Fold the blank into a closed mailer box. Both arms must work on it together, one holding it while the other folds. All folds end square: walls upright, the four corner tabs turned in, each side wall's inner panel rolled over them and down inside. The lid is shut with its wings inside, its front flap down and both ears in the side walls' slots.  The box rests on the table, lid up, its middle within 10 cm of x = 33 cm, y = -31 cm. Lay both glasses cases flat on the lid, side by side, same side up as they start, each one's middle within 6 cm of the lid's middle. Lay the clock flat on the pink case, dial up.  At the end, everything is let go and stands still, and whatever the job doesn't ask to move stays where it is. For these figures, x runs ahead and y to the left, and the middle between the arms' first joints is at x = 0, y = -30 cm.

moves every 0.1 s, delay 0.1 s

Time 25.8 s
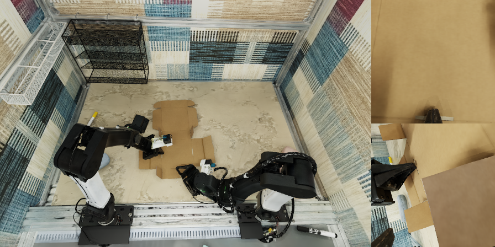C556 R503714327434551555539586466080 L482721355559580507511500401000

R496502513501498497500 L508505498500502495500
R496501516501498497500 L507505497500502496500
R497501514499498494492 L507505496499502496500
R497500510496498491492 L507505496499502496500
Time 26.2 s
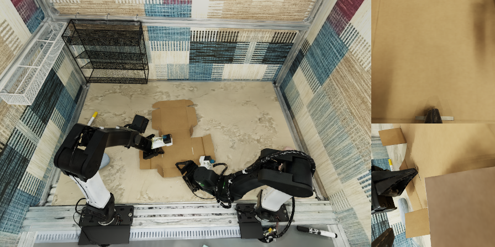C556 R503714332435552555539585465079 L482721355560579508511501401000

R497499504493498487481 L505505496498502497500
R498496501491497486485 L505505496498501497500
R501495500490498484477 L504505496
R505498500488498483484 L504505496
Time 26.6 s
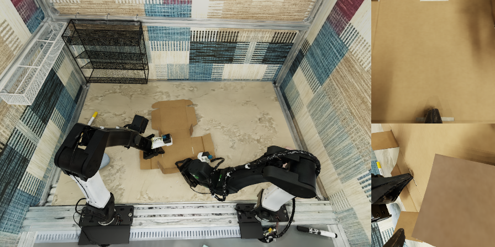C556 R501714334440562550548578460055 L483721355562578508511501401000

R507500500487498482479 L503505496
R509501502486499482487 L503505496
R507500504486499482494 L503504496
R505500507486499482500 L503505496
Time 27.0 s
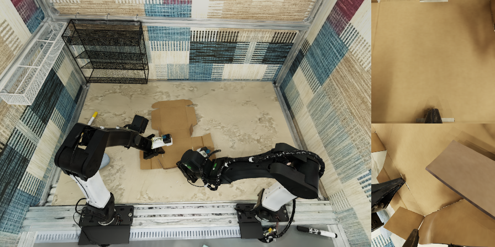C556 R501712336450576542558565451030 L483721355562578508511501401000

R506504507489498485500 L502505496
R507505506492497488500 L502505496
R508505501495497492500 L502505496
R505503499498497494500 L503504496
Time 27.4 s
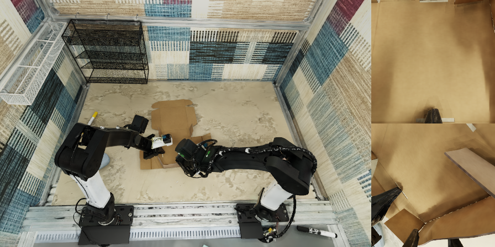C556 R502712340459585534564553445030 L483721355562578508511501401000

R502500499499498496500 L502505495
R500498500500498498500 L502505495
R500498501 L502505496
R499497500 L502505496
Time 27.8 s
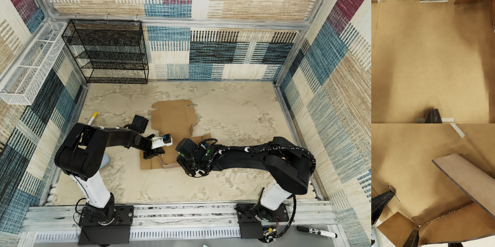C556 R503714340461586533566551444030 L483721355563578508511501401000

R498497500 L502505495
R499497501 L502504496
L502505496
L502505496
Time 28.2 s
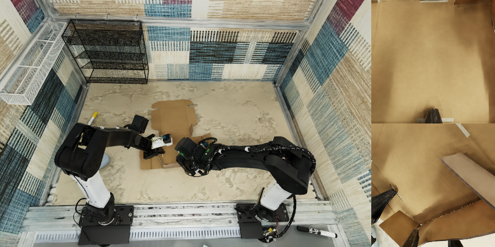C556 R503713340461586532567551445030 L483721355563578508511501401000

L502504496
L502505496
L502504496
R499500501 L502505496
R499500503 L502505495
R502486501 L502504496
R504471499 L502504496
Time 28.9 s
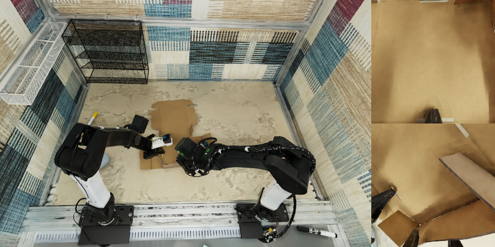C556 R503713340462587532567550445030 L483721355563578508511501401000

R517464500501497502506 L502505496
R528461503503494505506 L502505495
R548463507504489507500 L502505495
R561471506504484506500 L502505495
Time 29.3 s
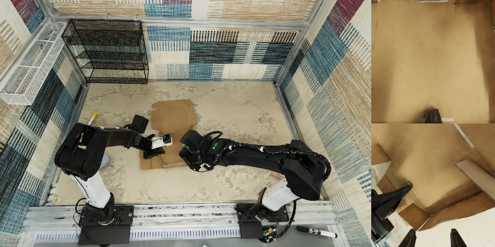C556 R507702342457584533566554448036 L483721355563578508511501401000

R555482512503481505500 L502505496
R540488516503478506500 L502505496
R521501532503475507500 L502505495
R510507546504473509500 L502504496
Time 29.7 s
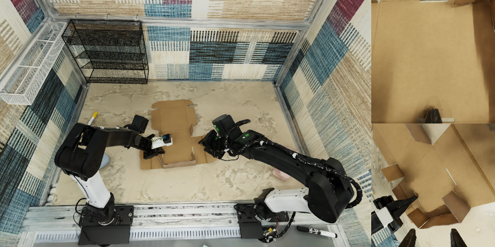C556 R527694352449580533566561456036 L483721355563578508511501401000

R502507563506471512500 L502505496
R497499573511470516500 L502505496
R495494577514470518500 L502505496
R495494576514470518500 L502505495
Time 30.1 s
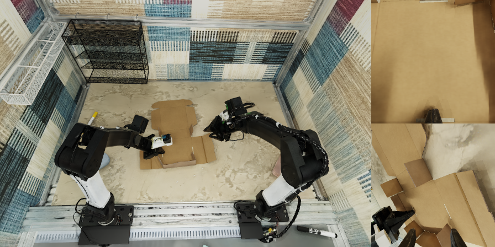C556 R533701374439576521569565468036 L483721355563578508511501401000

R492502563512472516500 L502504496
R489510549509475515500 L502505496
R485519533506478513500 L502505495
R481524527504480513500 L502505495
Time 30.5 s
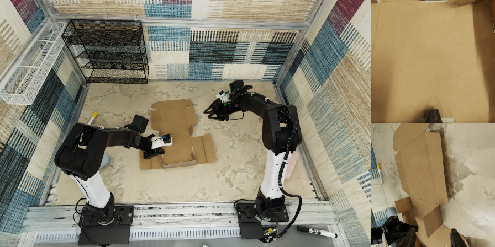C556 R533704400426565515565576491036 L483721355563578508511501401000

R481525520503483511500 L502505496
R484524515502486510500 L502505496
R486519504501490508500 L502504496
R488516498500494506500 L502505496
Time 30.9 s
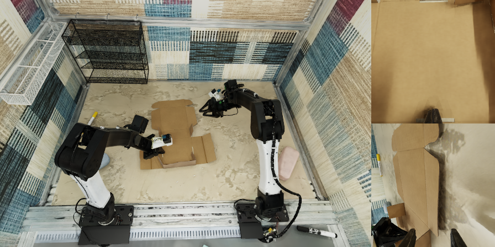C556 R529714409420559505559580503036 L483721355563578508511501401000

R490508494500496505500 L502505495
R491503495500497504500 L502505495
R492502494500497504500 L502505496
R492503494499498504500 L502504496
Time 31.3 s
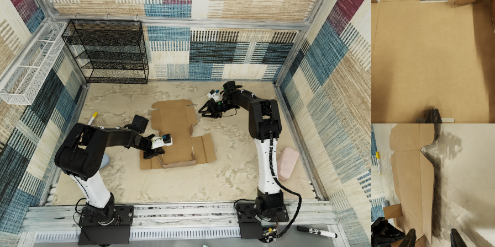C556 R528716410419558504558581505036 L483721355563578508511501401000

R493503494499498504500 L502505495
R493503493498498504500 L502505495
R494503493498498503500 L502505495
R496503495498499502500 L502505496
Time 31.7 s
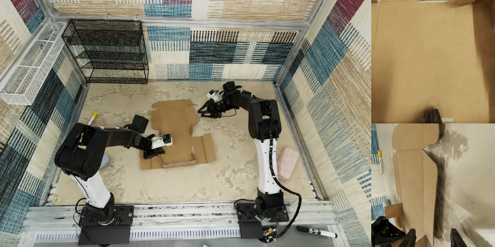C556 R527716410417556504556582506036 L483721355563578508511501401000

R498503497 L502504496
R500503498 L502504496
L502505495
L502505496
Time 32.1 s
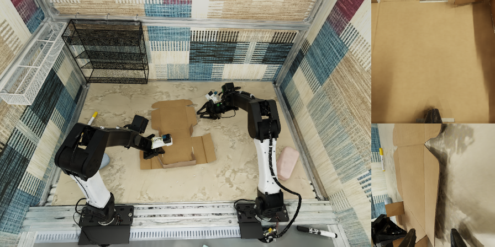C556 R526717408417555502555583506036 L483721355563578508511501401000

L502505496
L502504496
R491501502 L502504496
R481502503500502500500 L502505496
R475502502 L502505495
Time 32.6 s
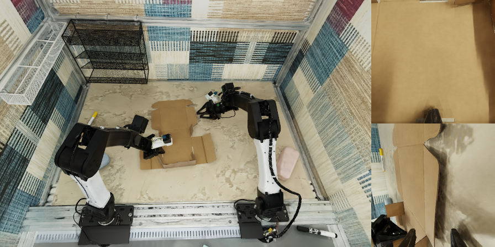C556 R525717408416555502555583505036 L483721355563578508511501401000

R474501501 L502505496
R478502500500501498500 L502504495
R482502500501501498500 L502505496
R490503502 L502505496
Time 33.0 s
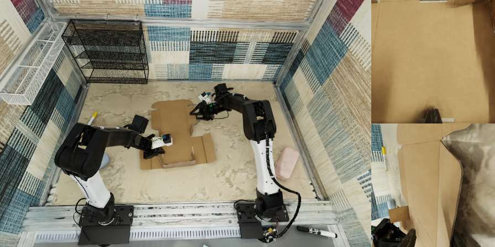C556 R516717407415553501553584505036 L483721355563578508511501401000

R495503504502501498500 L502504496
R500504505502502497476 L502504496
R502506505501502497476 L502505495
R503507505501502497487 L502505495
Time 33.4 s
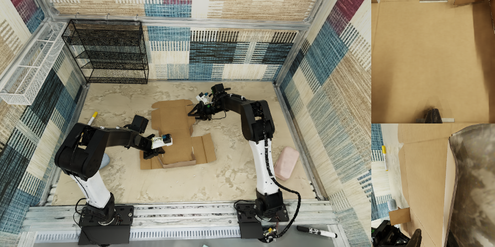C556 R514717406415553500553584505019 L483721355563578508511501401000

R502508504501501497500 L502505496
R502507504501501497488 L502505496
R503505504502501497488 L502504495
R502492504504501499500 L502505495
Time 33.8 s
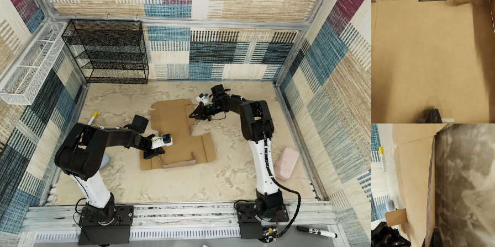C556 R514719406416554500554584505002 L483721355563577508511501401000

R501480503506502499500 L502505495
R499470506512502501500 L502505495
R498459510518502502500 L502505495
R498452507524501504500 L502505495
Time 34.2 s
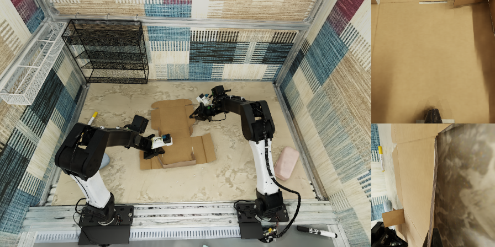C556 R514720406416554503554584508001 L483721355563577508511502401000

R497447504530501506500 L501505496
R497443499535500508500 L501505496
R496441496538499509500 L501505496
R496442491539498510500 L500505496
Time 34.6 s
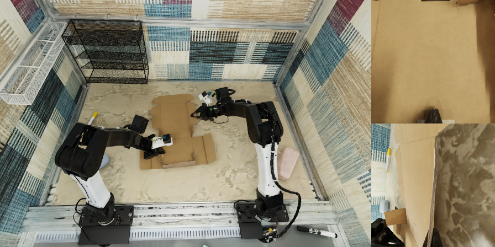C556 R516712404414550515552582525001 L484721355564577508510501401000

R495442486540497510500 L500505496
R495444482542497510500 L500505496
R494445478542496510500 L499505497
R494447474543495510500 L499505497
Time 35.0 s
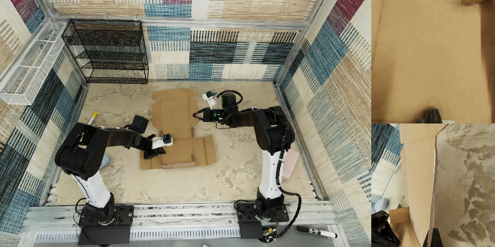C556 R518704398412537529547573550001 L484721355564576507510501401000

R494449471543495509500 L499504497
R495456467541494509500 L499504497
R496462465539494508499 L499504497
R496476466530495506500 L500504498
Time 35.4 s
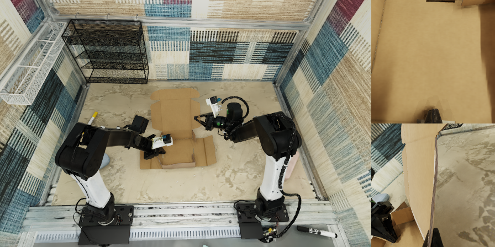C556 R519697389409520536541555573001 L484721355564576507510501400000

R496487466522495504500 L499504498
R495490476514495502500 L499504498
R494491485509496501499 L499504498
R494492491506496500499 L499504498
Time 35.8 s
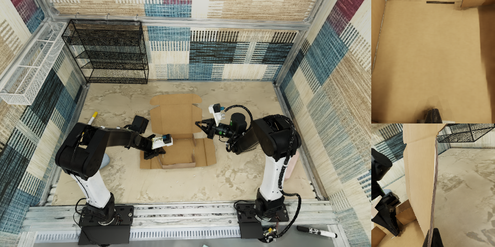C556 R520695381408510537538542582001 L484721355564576507510501400000

R494493493505496500499 L499504498
R494493493504497500499 L499504498
R494493493504497501499 L499504498
R494494494503497501499 L499504498
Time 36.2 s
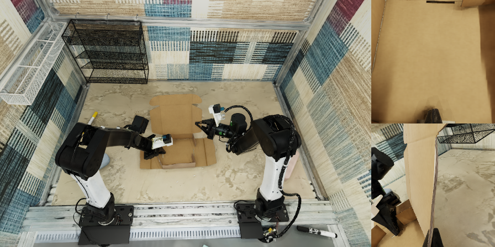C556 R519695381408510537537540584001 L484721355564576507510501400000

R494494495502497501499 L499504498
R495494496 L499504498
R495495496 L499504498
R495495496 L499504498
R497496498501498501523 L499504498
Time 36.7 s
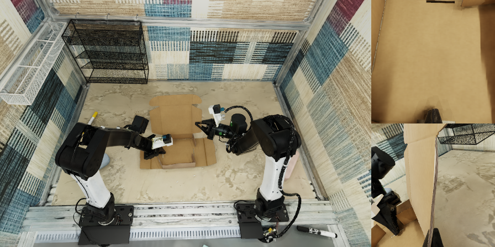C556 R519695380407509537537539584001 L484721355564576507510501400000

R500498500501498501523 L499504498
R500497498502496501516 L499504498
R504496501502497501500 L499504498
R522501502500502499500 L499504498
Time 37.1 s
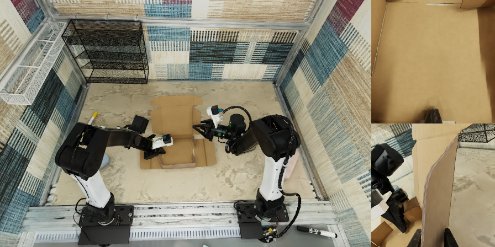C556 R517694377405508530531539587023 L484721355564576507510501400000

R540507505497508497500 L499503498
R550522506489519490510 L499504498
R551531511483527484510 L499504498
R543527501482535475506 L499504498
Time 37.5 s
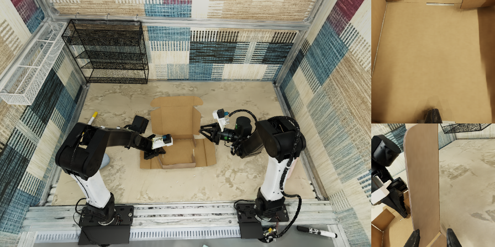C556 R526699374407515534537544582031 L484721355564576507510501400000

R540525490481541468500 L499503498
R535518482483544464500 L499503498
R533516483484546462500 L499504497
R528526487481547461500 L499504497
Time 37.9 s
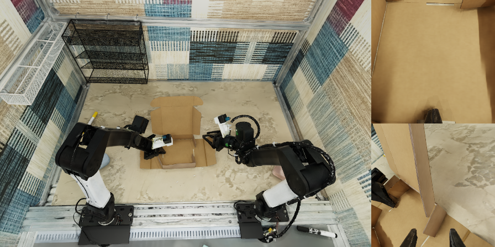C556 R530699366426541553567539563034 L484721355564576507510501400000

R526533490479549460500 L499504498
R514525500482546461500 L499504498
R505515507487543462500 L499504498
R496506516493537470500 L499503498
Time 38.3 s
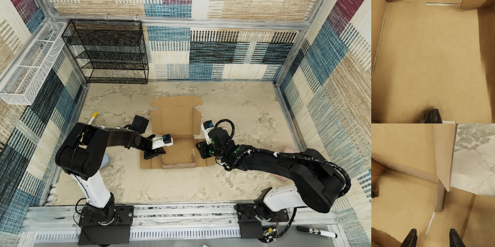C556 R523706358461572557591521536034 L484721355564576507510501400000

R490500520498530477500 L499504498
R504497518502523485500 L499504498
R516495516504518490500 L499503498
R524494513505514493500 L499504497
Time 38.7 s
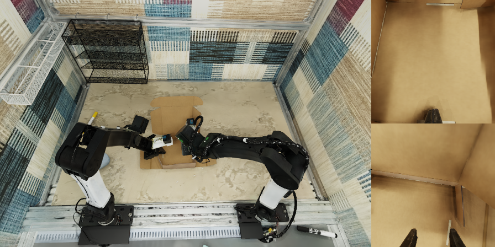C556 R513708360486582556598504519034 L484721355564576507510501400000

R520493514506512495500 L499504498
R516491515506510496500 L499504498
R514491515506509497500 L499504498
R511491514506508497500 L499504498
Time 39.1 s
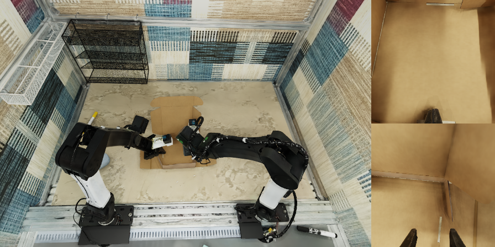C556 R516708360492582557599501514034 L484721355564576507510501400000

R507492512505506498500 L499504498
R505495508503504499500 L499503498
R503499504 L499503498
R502502501 L499504498
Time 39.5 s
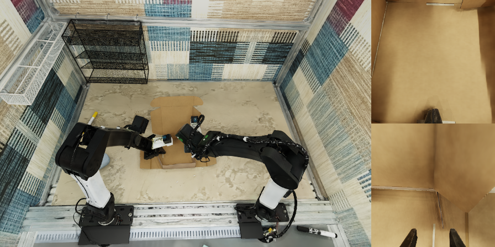C556 R518706363496579561600499508034 L484721355564576507510501400000

R500502500 L499504498
R499502499 L499504498
L499503498
L499504498
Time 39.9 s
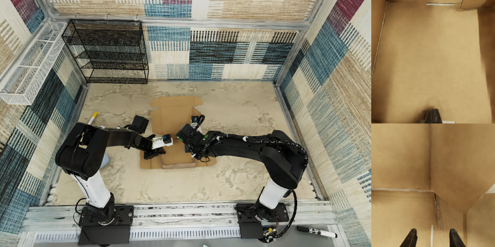C556 R518706363497579561600498507034 L484721355564576507510501400000

L499504498
R496508504500500506500 L499504498
R493515508501500513500 L499503498
R494521506500501513500 L499504498
R494525502498501511500 L499504498
R485516499498499509500 L499504498
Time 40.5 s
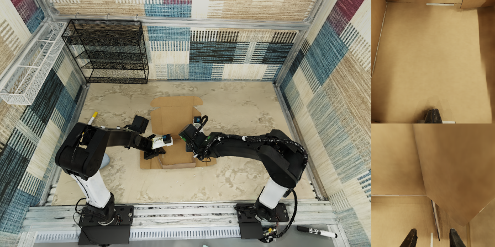C556 R519710365494579561600505505034 L484721355564576507510501400000

R480510498499498508500 L499504497
R486506497499499506500 L499504498
R491503497500501504500 L499503498
R495500487500501503500 L499503498
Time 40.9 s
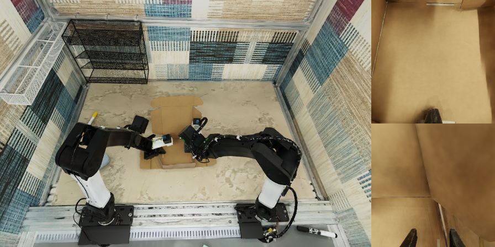C556 R517714366491579561600508504034 L484721355564576507510501400000

R498500477500501502500 L499504498
R500500466500500500500 L499504498
R505499459500499498500 L499503498
R508495464501499497500 L499504498
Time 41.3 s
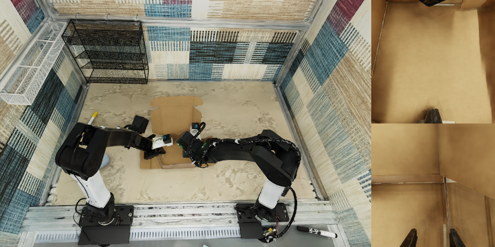C556 R515715359490580560600509504034 L484721355564576507510501400000

R511494471502498496500 L499503498
R518496483502500494500 L499503498
R524498491502501492500 L499504498
R525498496502501493500 L499504498
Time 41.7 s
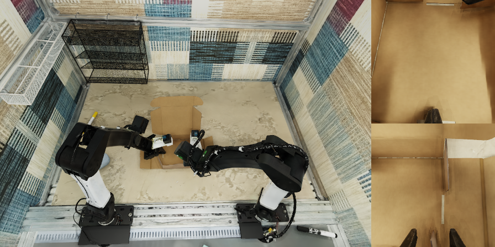C556 R517715351492580560600504507034 L484721355564576507510501400000

R524497497501501494500 L499504498
R524499495500501493500 L499504498
R523501492498500491500 L499504498
R509487494498497496500 L499503498
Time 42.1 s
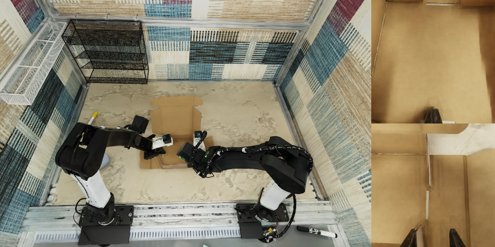C556 R522715350497580560600499506034 L484721355564576507510501400000

R495472496499495503500 L499504498
R483465494495489515506 L499504498
R475465491491484525506 L499504498
R498473488486481535500 L499504498
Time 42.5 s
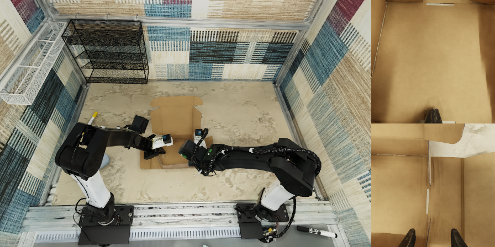C556 R521708349492581558599504509038 L484721355564576507510501400000

R520481485483480542500 L499504498
R535479494487481547500 L499504498
R528466505495482553500 L499504498
R516477510500483552500 L499504498
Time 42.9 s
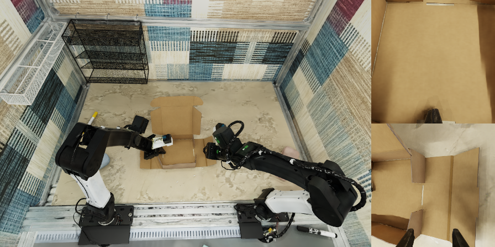C556 R535703351459579546590542508040 L484721355564576507510501400000

R511493508502483548500 L499503498
R506523494494485538500 L499503498
R504540486488489531500 L499504498
R495522486495489521500 L499504498
